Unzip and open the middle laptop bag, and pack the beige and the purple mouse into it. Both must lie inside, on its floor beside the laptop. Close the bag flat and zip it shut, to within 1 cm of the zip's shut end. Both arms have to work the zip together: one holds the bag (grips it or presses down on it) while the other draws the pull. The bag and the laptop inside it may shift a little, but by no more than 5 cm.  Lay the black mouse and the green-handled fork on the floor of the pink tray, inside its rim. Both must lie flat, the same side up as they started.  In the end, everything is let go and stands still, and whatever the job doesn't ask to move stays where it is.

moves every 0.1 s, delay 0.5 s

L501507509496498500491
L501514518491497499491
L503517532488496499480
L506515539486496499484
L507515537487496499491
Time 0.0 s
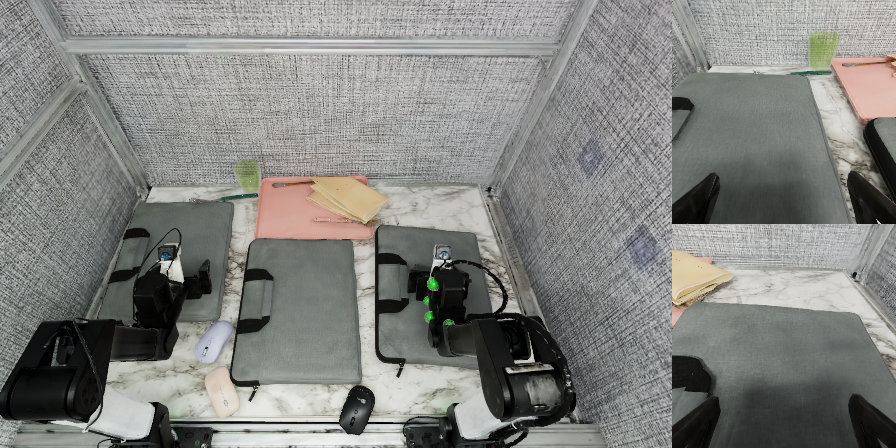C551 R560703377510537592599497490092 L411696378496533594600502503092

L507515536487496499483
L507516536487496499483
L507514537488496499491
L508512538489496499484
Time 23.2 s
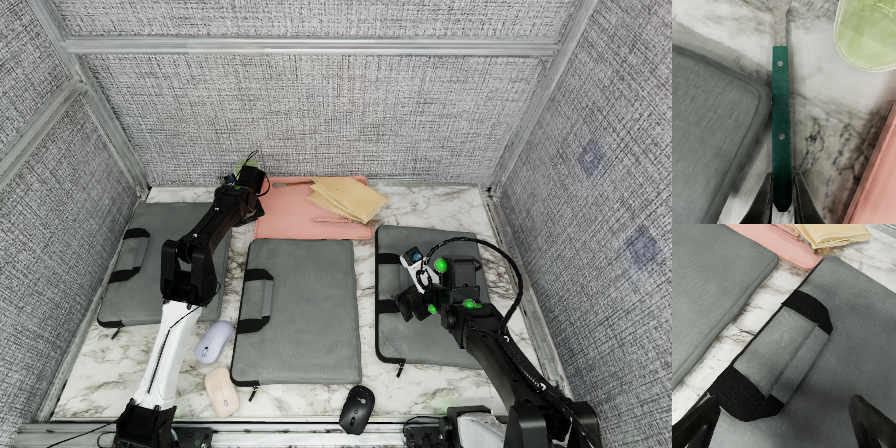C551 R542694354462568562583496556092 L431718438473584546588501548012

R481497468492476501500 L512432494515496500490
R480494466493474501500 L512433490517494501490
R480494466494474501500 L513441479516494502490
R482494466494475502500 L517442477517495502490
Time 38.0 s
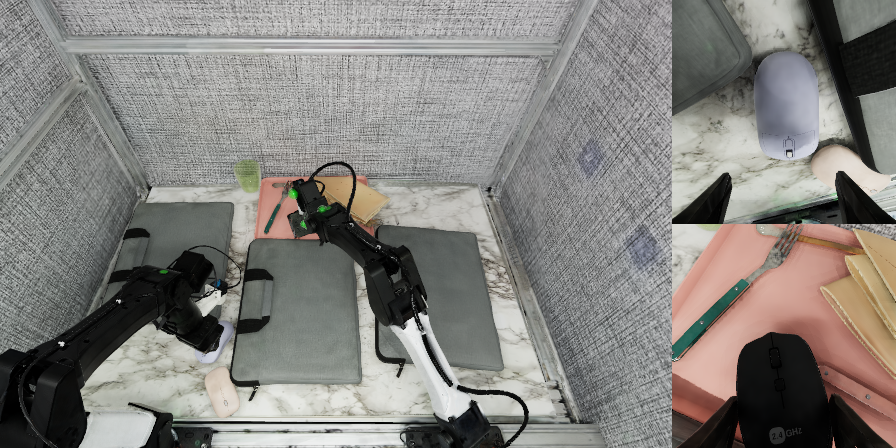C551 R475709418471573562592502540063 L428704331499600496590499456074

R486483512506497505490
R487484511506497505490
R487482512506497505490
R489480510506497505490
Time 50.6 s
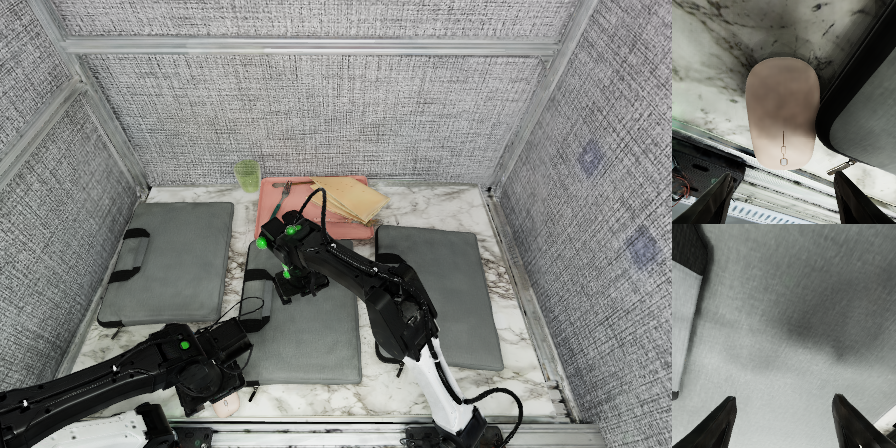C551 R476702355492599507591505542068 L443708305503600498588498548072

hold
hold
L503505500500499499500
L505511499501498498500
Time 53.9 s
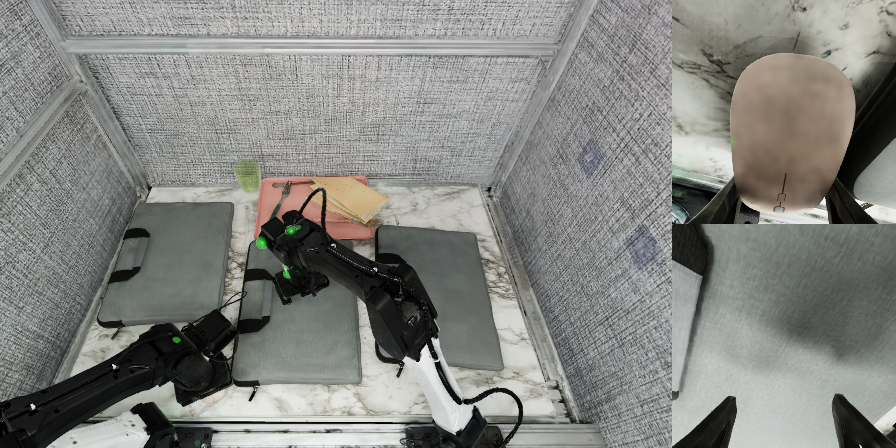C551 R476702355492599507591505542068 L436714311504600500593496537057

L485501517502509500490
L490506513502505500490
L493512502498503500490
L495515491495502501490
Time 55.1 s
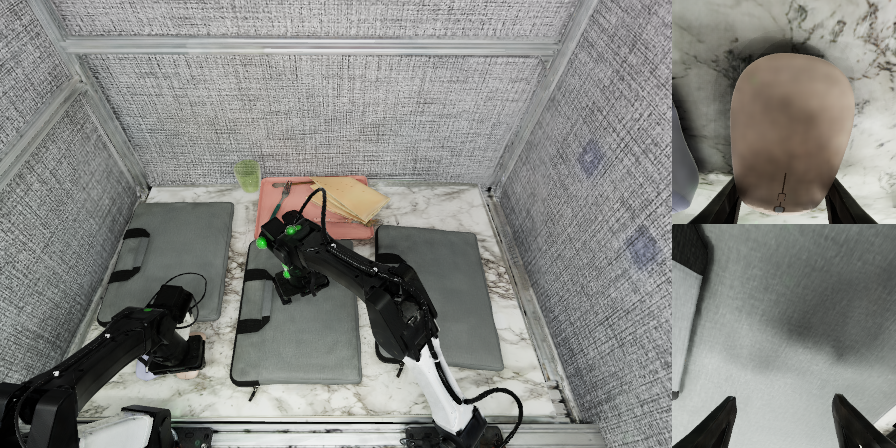C551 R476702355492599507591505542068 L420718322502600499599498511059

L500500494
L500500496
L499488488495500501500
L498476479491500501500
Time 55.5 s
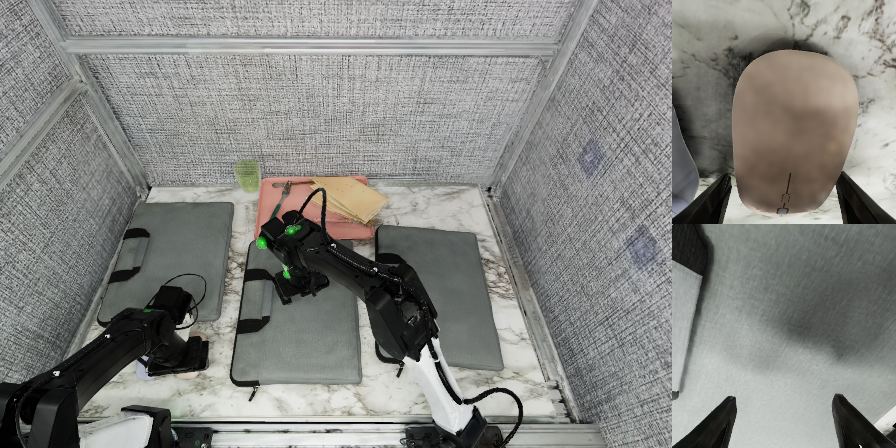C551 R476702355492599507591505542068 L419719322502600499599498511075

L499475481492499501500
L501465493497497501500
L503460499500495501500
L504452504503493501500
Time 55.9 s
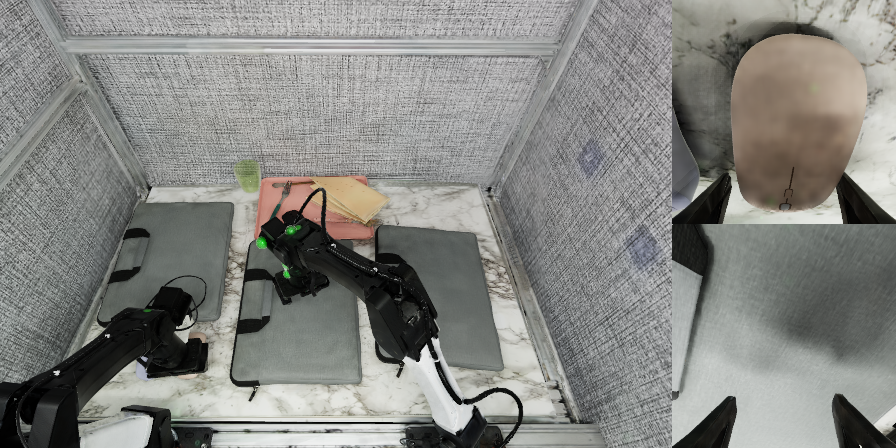C551 R476702355492599507591505542068 L419719320502600496599498510075

L503464503504494500500
L515474500507499500490
L528480498511505500490
L531481502513506500494
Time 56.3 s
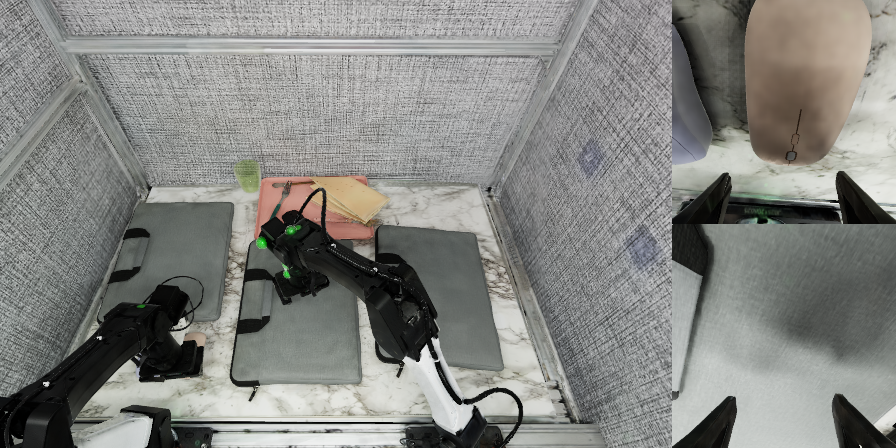C551 R476702355492599507591505542068 L419712316501599489599500511075

L532485501514506499489
L534489498513507499489
L532492498512507499494
L534494497512508498491
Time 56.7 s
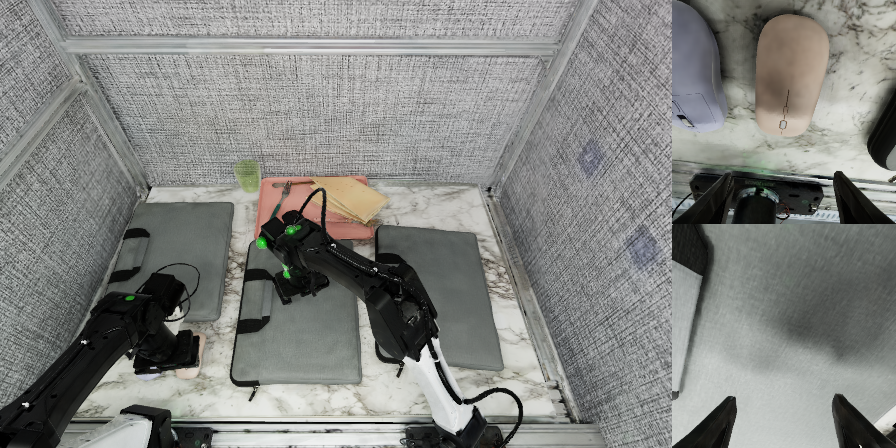C551 R476702355492599507591505542068 L422702317502600494599499511069

L536495497513508497491
L532496498512507497495
L534496497512509496491
L536496496511510496491
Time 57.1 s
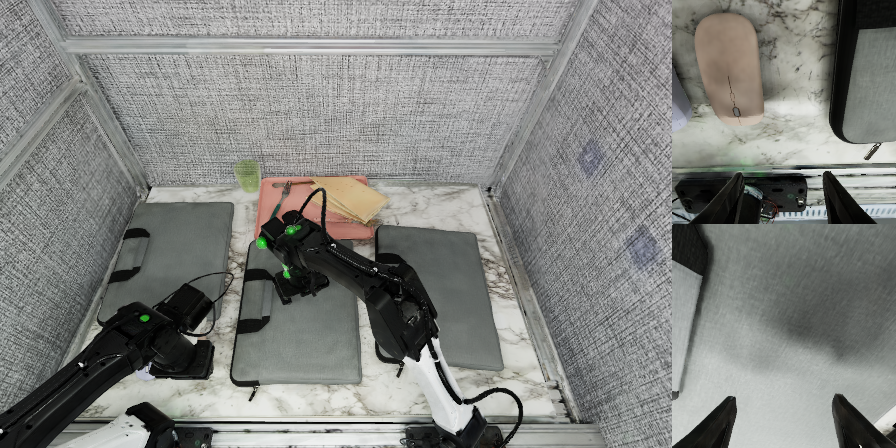C551 R476702355492599507591505542068 L433698313502600503600498494056

L533496496510509496495
R500504500499500499500 L536498496509510495493
R500508499 L538498498510509493493
R501509499 L533498501509507493500
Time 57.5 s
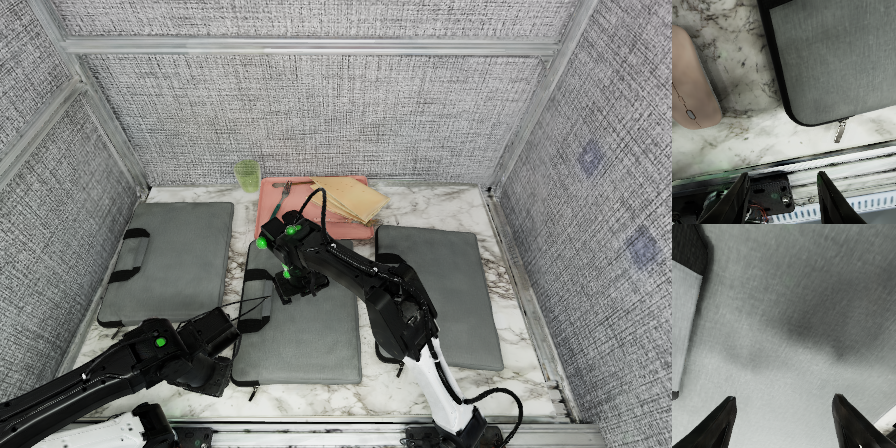C551 R476702355492599507591505542068 L444698308505599510597498477045

R502514498498500497500 L527504502507505494500
R503518498497500497500 L521509504506503495500
R503518497497500497500 L515509504505501497500
R503519497497500497500 L512510505504500497500
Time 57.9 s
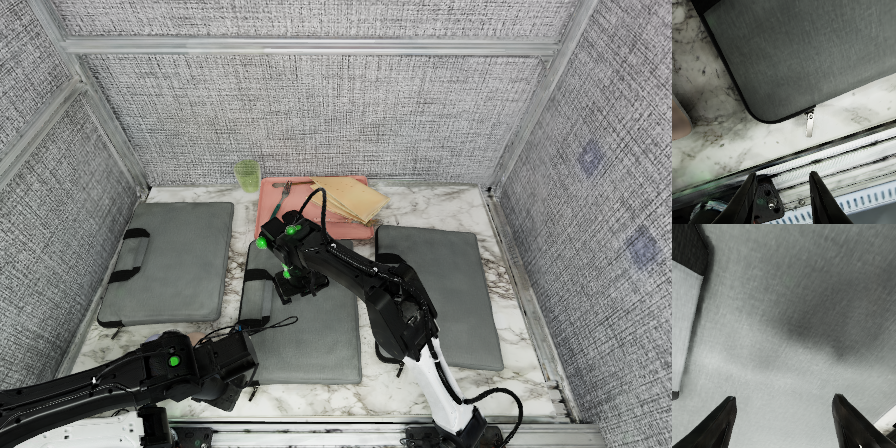C551 R476702355492599507591505542068 L451698304507599514593499464036

R503519497497500496500 L510509507504499497500
R503519497497500496500 L508508507504498497500
R503520497496500496500 L507507507503499497500
R503517497497500497500 L508506508504499497500
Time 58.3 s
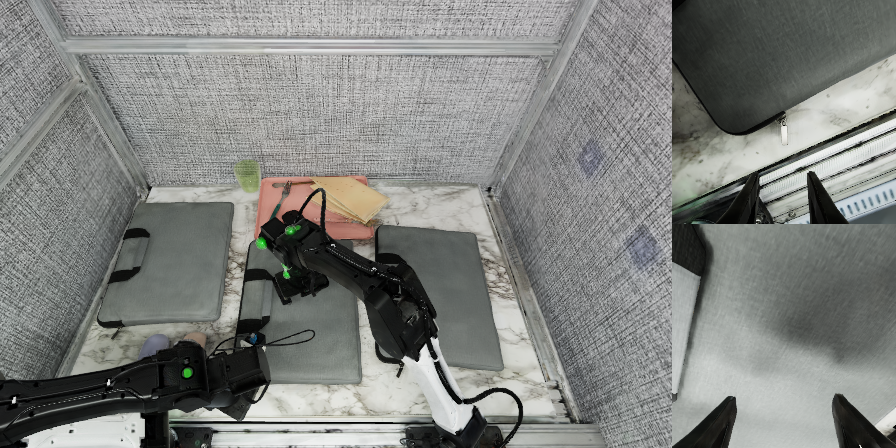C551 R476703355492600506591504542068 L458701301510598517589499454033

R502515498497500498500 L507506507503499497500
R501514498 L505506507503499498500
R502515498498500498500 L504505506503499499500
R502516498498500497500 L503505506503499500500
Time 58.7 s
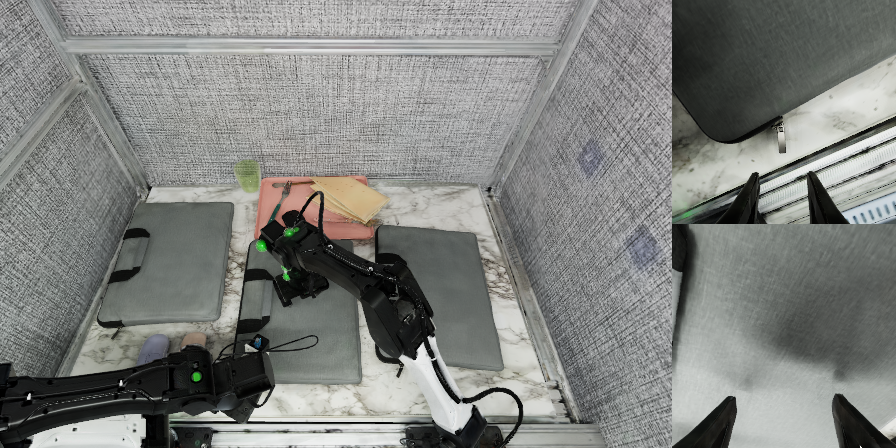C551 R477706355494600504591503542068 L459705301510598517588499453033

R502515498498500497500 L503503506503499499500
R503514497498500497500 L504501506503499498500
R502514497498500498500 L504499506503499498500
R502513497497500498500 L505498506503499498500
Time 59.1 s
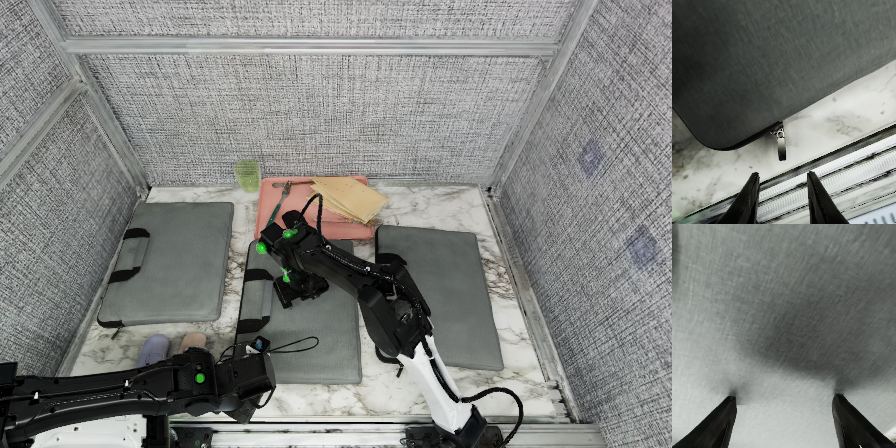C551 R477708355495600503591503542068 L459708301510598517589499454033

R502513497497500498500 L505498506503499498500
R503513497498500498500 L505498506503499498500
R503513498498500497500 L504498505503499498500
R503513498498500497500 L503498504503499499500
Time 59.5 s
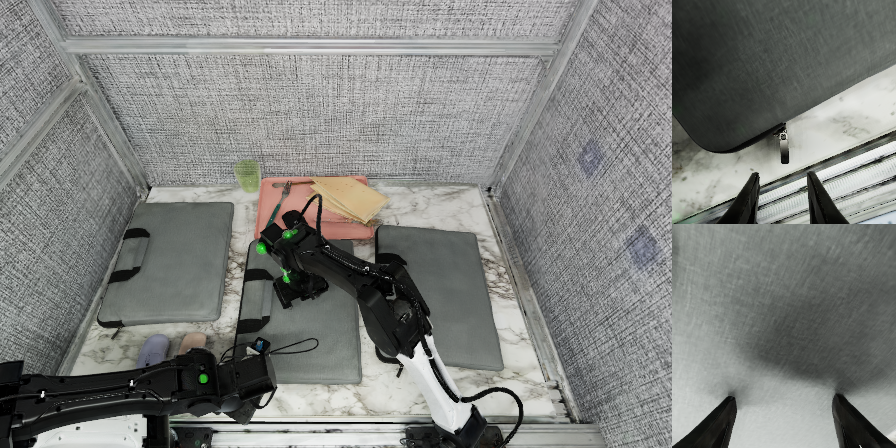C551 R477709355495600503591503542068 L458709301508598516589501454033

R503512497498500497500 L502499503
R503512497498500498500
R502512497498500498500
R503512497497500498500
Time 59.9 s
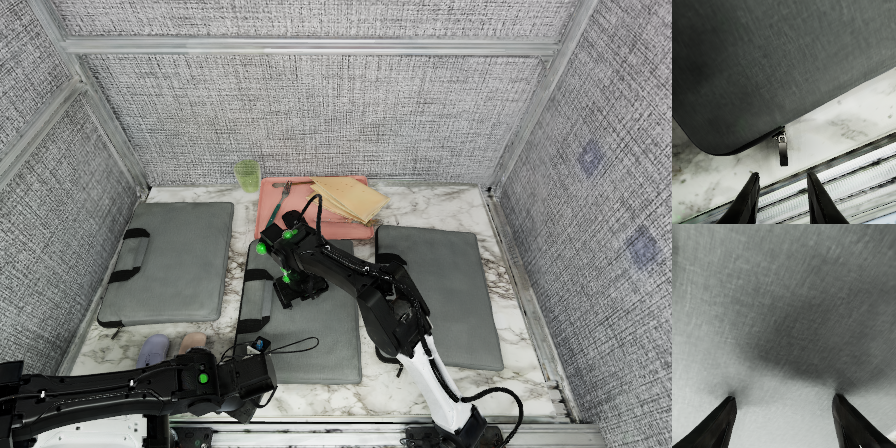C551 R477709355495600503591503542068 L459709302509598517589500454033

R504512496497500497500
R504512497497500497500
R503512497498500497500
R503512498498500498500
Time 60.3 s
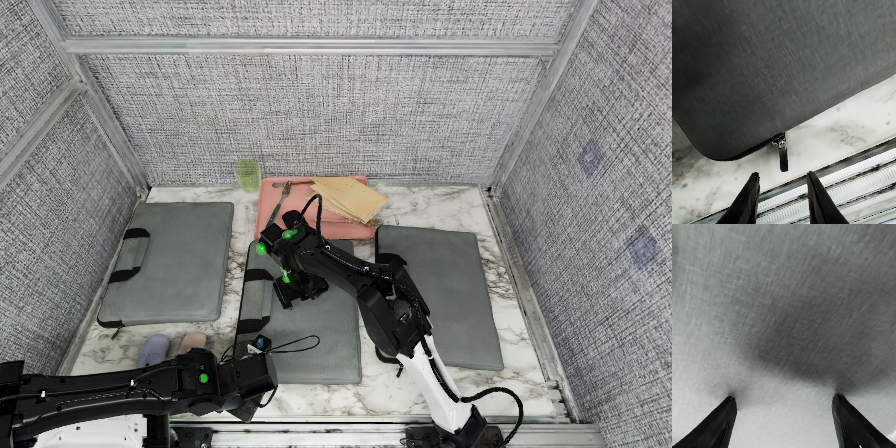C551 R476709355495600503591503542067 L459709303509598520589501454033

R503512498
R503512497498500498500 L502504500500500499495
R503512496498500497500 L504508501500500498495
R504512496498500497500 L505511501
R504512497497500497500 L504513501500500498500
R503512496497500497500 L504513501
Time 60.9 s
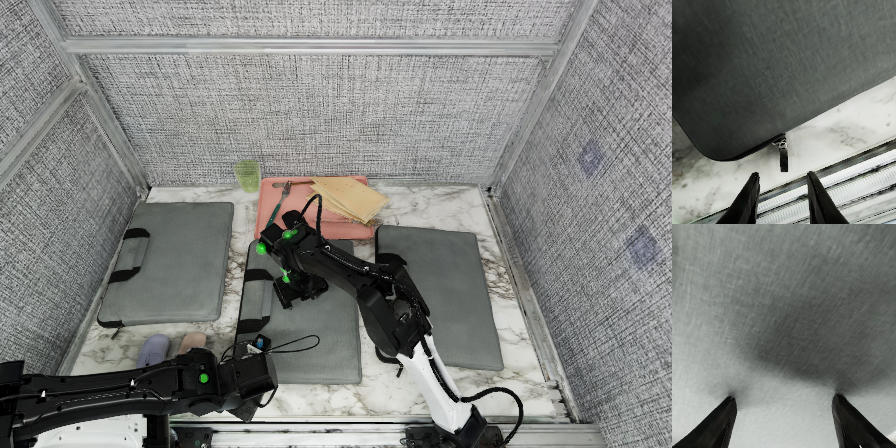C551 R476709355495600503591503542067 L459709303509598520589501455033

R503512497497500498500 L503513500
R503512497498500498500 L499514499499500499500
R503512497498500498500 L496514498499500501500
R503512497498500497500 L497510498
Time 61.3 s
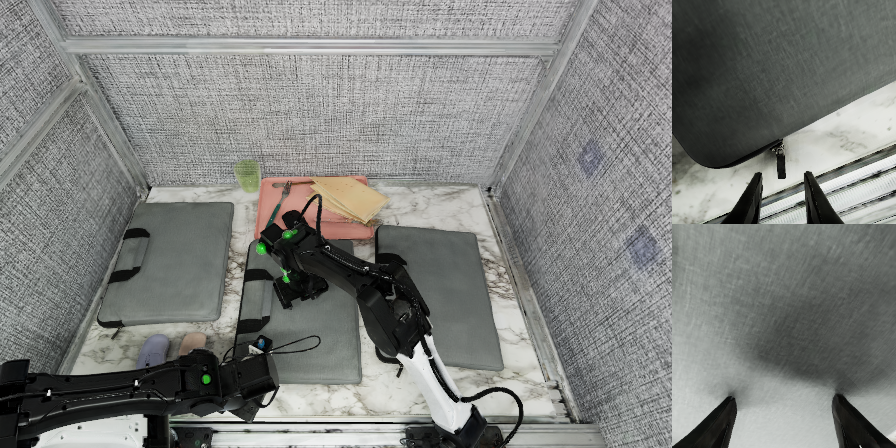C551 R476709355495600503591503542067 L460711303510597520589500455028

R504512497498500497500 L498506498
R504512497498500497500 L500503499
R504512497498500497500 L499502499
R504512496497500497500 L499502499499501500472
